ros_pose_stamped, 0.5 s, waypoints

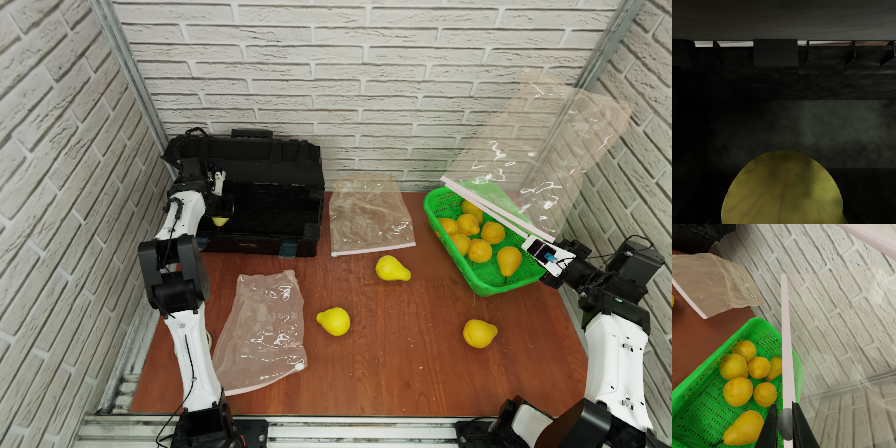R 329 -361 282, 88 39 -28, 45 -50 73, 10. L 577 398 103, 57 -3 -82, -5 -100 0, 51. Camera -120 64 895, 63 0 -78, 0 -100 1
right_pose: {position: {x: 0.3292, y: -0.3608, z: 0.2818}, orientation: {x: 0.639, y: 0.479, z: 0.586, w: 0.135}}
right_gripper: {position: 0.0099}
left_pose: {position: {x: 0.5770, y: 0.3978, z: 0.1034}, orientation: {x: 0.954, y: -0.025, z: 0.297, w: 0.007}}
left_gripper: {position: 0.0513}

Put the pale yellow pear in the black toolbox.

right_gripper: {position: 0.0000}
left_pose: {position: {x: 0.5780, y: 0.3946, z: 0.0475}, orientation: {x: 0.974, y: -0.029, z: 0.223, w: 0.005}}
left_gripper: {position: 0.0741}
